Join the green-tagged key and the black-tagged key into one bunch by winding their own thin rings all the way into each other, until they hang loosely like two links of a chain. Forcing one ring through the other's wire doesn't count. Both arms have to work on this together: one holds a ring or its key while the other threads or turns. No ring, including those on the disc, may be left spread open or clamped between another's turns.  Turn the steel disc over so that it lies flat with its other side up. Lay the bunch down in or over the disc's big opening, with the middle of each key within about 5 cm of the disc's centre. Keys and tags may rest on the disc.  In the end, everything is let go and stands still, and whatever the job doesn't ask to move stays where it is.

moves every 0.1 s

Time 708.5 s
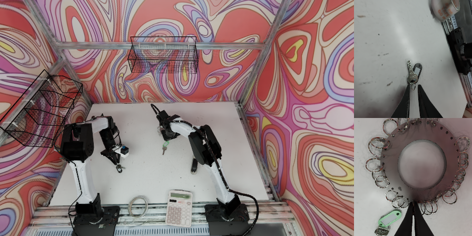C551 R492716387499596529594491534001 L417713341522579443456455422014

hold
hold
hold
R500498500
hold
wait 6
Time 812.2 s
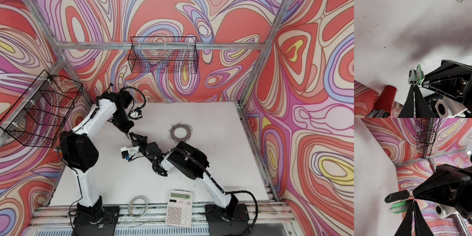C551 R437680371426486566525403507001 L433680372498600499577501437002

L502499499
L503500499
L503500499
L503500499
R501498499
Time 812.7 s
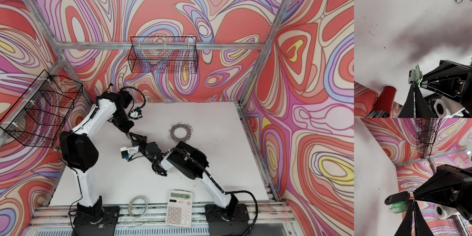C551 R436680371426486566525403507001 L433680372499600499577500437002

R501498499
R501498499
R501498499
R501498499
R501498499
R501498499
hold
R501499499
R501498499
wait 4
R501501500
R501502500
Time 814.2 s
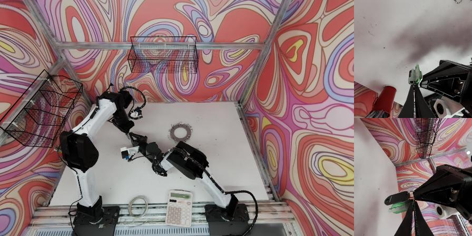C551 R437680371426486566525403507001 L434680372499600499577500437002

R500504500
R500506500
R500508500
R499509500
R499509500
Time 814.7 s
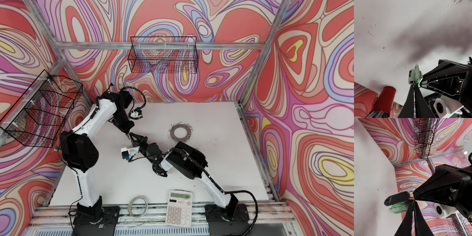C551 R437680371427483566527404506001 L434680372500600498577499436002

R499509501
R499509501
R498509501
R498509501
R499509501
R499509501
R498509501
R498509500
R498508501
R499508501
R499508501
R499508501
R499508501
R499507501
R498507500
R498507500
R499507501
R499506501
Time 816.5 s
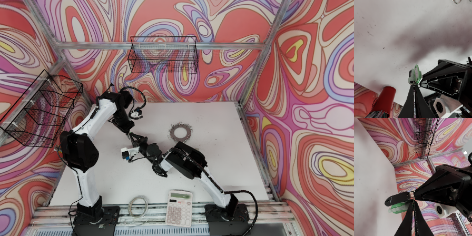C551 R437681371427483566528404505001 L434680372500600498577499436001

R499505501
R499505500
R500505500
R500505500
R500505501
R500505500
R500506501
R500507501
R501508501
R501509501
R500509500
R500509500
R500508500
R501508500
R501508500
R500508500
R501508500
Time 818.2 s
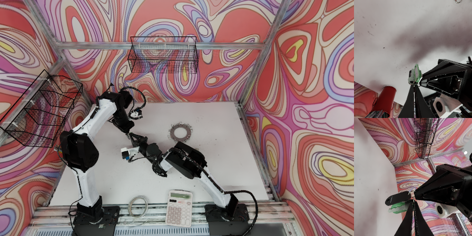C551 R437681371427483566527404505001 L434680372499600498577499437001

R500508500
R501507500
R500507500
R500507500
R501504500
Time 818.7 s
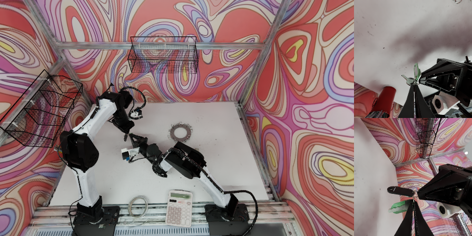C551 R436683371426484566527404506001 L434680372500600498577499437001

hold
hold
hold
hold
hold
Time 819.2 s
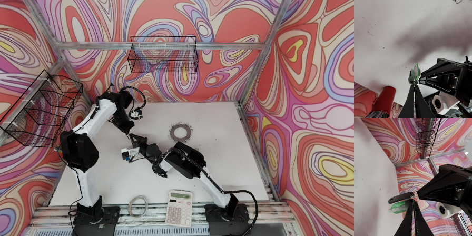C551 R436683371426484566527404506001 L434680372500600498577499437001

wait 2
R501501500494500504499
R500501499489500508499
R500501499485500512499
R499501498483500513499
R500500499481502514499
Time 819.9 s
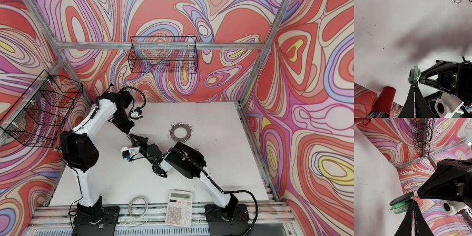C551 R437683371427484566537409518001 L434680372500600498577499437001

R499500498480502515499
R499499498480502515499
R498499498480502514499
R498498497480502514499
R498498497480502514499
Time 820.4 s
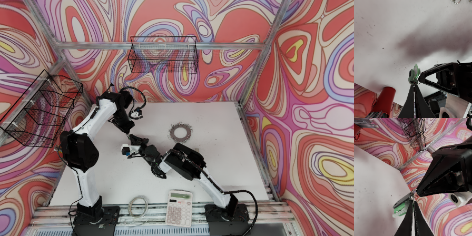C551 R437684371430486570551421535001 L434680372500600498577499437001

R498498497480502515499
R498497497480502515499
R498497497480501515499
R497497497480501515499
R498496497480502515499
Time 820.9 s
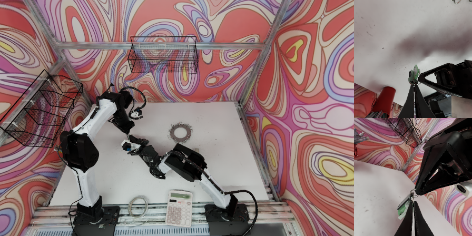C551 R436685370433491573564444552001 L434680372500600498577499436001

R498496497480502515499
R498496498481502515499
R498496498481502516499
R498495498486502512499
R498495499491502507499
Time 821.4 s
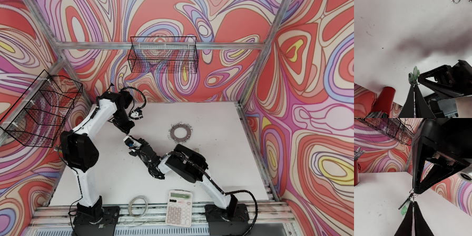C551 R436685369434496575572467561001 L434680372500600498577498436001

R498495499495502503499
R499495499497502502499
R499495499498502501499
R499495499
R499495500
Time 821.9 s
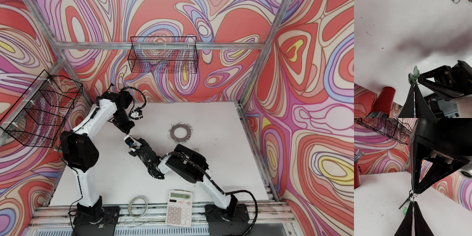C551 R436685369435497576573471562001 L434680372500600498577498436001

R499495500
R499495500
R499495500
R499495500
R499495500
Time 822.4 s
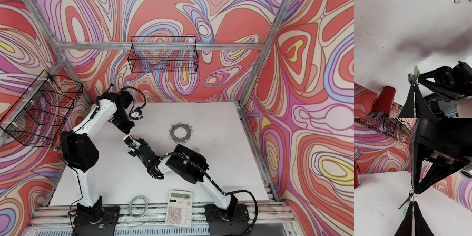C551 R436685369436498577573470561001 L434680372500600498577499436001

R500495500
R500495500
R500496500
R500496500
R500496500
R500496500
R500496500
R500496500
R500496500
R500496500
R500496500
R500496500
R500496500
R500496499 L500499500505500496500
R500495499 L500499499510500492500
R500495499 L500499497514500488500
R500494499 L500499499515501486500
R501495500 L502500501516501485500
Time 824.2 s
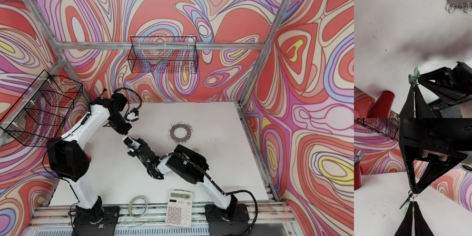C551 R435684368434498575572470562001 L433679370508599511578501437001

R502497500 L503502503516502484500
R503497501 L505503504516502484500
R503498502 L505502504517503484500
R503498502 L506502505517503484500
R503497502 L506502505518503483500
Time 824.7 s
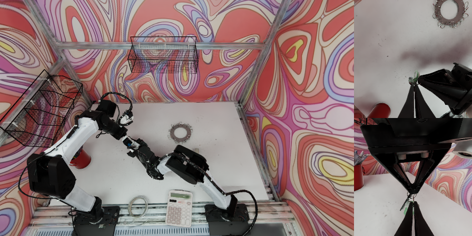C551 R434684367434498575572470563001 L432679369524592530579500438001

R504497503 L506501506518503483500
R504497503 L507501506518504483500
R504497503 L508500507514504487500
R504497503 L508500507509504491500
R504497503 L508500507506504494500
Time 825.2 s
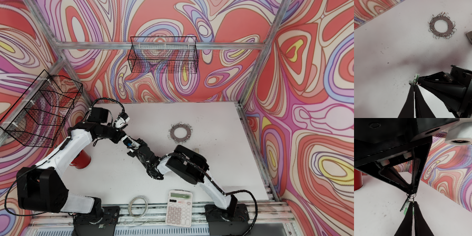C551 R435684368435498576573470562001 L432679369535583543579499438001

R502498502 L506502505504503496500
L505503504503503497500
L504504503503503497500
L503503503502502498500
R499498499 L503502502
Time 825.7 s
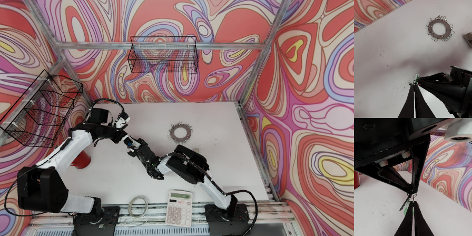C551 R435684368436499577573470561001 L433679370538581545577499437001

R499496499 L502501501
R498497498
R498497498
R498497498
R498497498
R498497498
R499497498
R499497498
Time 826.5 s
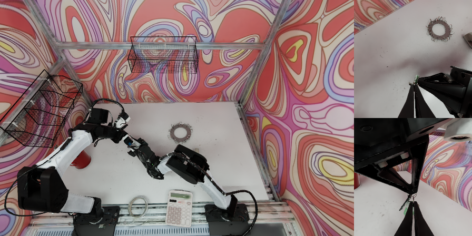C551 R436684369436498577574470561001 L433679370539580545577499436001

R499497499
R499498499
R499498499
R499499499
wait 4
R499500499 L499501499505500495500
L499501499510500491500
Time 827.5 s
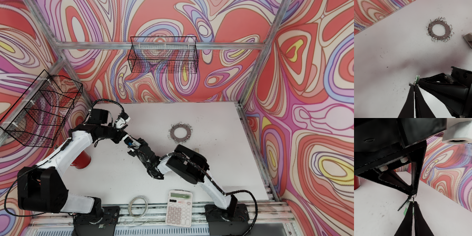C551 R436684368436498577574470561001 L433680370540579547577499436001

R499499498499500501499 L500499498514500487500
R500497499 L501495500517501485500
R501497501498502502499 L503492502519501484500
R502497501498502503499 L503492502519501484500
R502498502498503503499 L504491503519501484500
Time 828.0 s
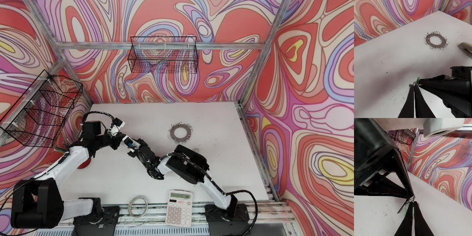C551 R435684367434498575572472563001 L432682368551560562578499437001

R502497502498503503499 L504490503519501483500
R502497502498503502499 L503490503520501483500
R501497501498502502499 L503490503520501483500
R501496501498502503499 L502488503520501483500
R501495502498502503499 L502487503521502483500
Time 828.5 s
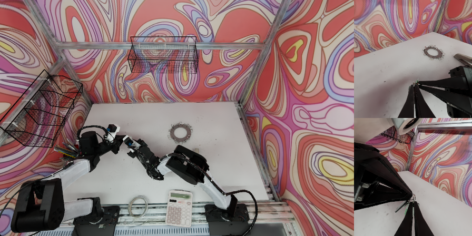C551 R435685367435500576574475563001 L432683368560535572578498437001

R501495502 L502487504516502488500
R500495502 L501487504511501492500
R500494501 L501486504507501496500
R498497500 L500490503505500498500
R497502499 L499495502
